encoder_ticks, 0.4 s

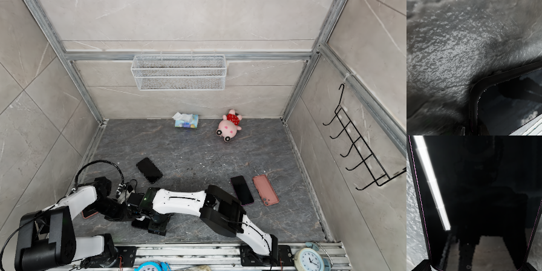R joints 74 128 101 -64 0 -6, 119 106 25, -1 -1 -100, 98 -18 -1, 68. L joints 11 76 30 -56 28 23, 141 252 19, -9 -50 -86, -14 -85 51, 13. Camera -117 -57 888, 64 -1 -77, -1 -100 0
2893,3510,3200,1321,2050,1976,68,2170,2914,2393,1416,2370,2311,13

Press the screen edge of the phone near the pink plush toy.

2893,3519,3187,1344,2051,1976,66,2153,2928,2366,1456,2329,2304,13
